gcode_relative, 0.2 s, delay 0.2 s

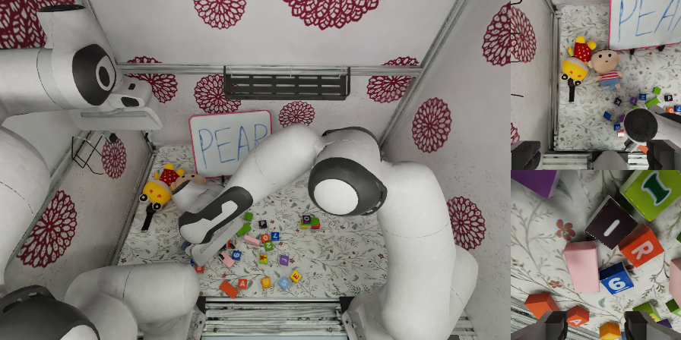R 191 155 67, -37 -44 -82, 73 -68 3, 41. L 331 374 466, 0 0 -100, 1 -100 0, 78. Camera -125 62 888, 64 -1 -77, 0 -100 0

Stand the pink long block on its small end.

T1 G91 G1 X-0.4 Y0.1 Z-8.1 A-0.1 B0.1 C0.3 S40.8
T2 G91 G1 X0.0 Y0.0 Z0.0 A0.0 B0.0 C0.0 S78.0
